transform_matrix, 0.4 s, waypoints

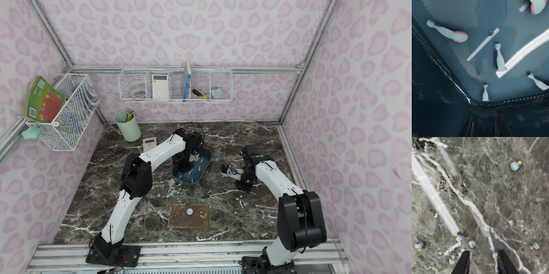R 303 -197 74, 9 21 -97, 93 -36 1, 30. L 367 87 52, -9 18 -98, -68 -73 -7, 24. Camera -91 -70 877, 64 5 -76, 7 -100 0
right matrix: 0.353 0.931 0.091 0.303 0.908 -0.364 0.207 -0.197 0.226 0.010 -0.974 0.074; gripper: 0.030
left matrix: 0.728 -0.679 -0.094 0.367 -0.660 -0.731 0.175 0.087 -0.188 -0.065 -0.980 0.052; gripper: 0.024

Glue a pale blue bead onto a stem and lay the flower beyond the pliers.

right matrix: -0.047 0.999 -0.022 0.278 0.966 0.051 0.254 -0.212 0.255 -0.009 -0.967 0.050; gripper: 0.029
left matrix: 0.728 -0.679 -0.094 0.366 -0.661 -0.732 0.168 0.087 -0.183 -0.060 -0.981 0.053; gripper: 0.023
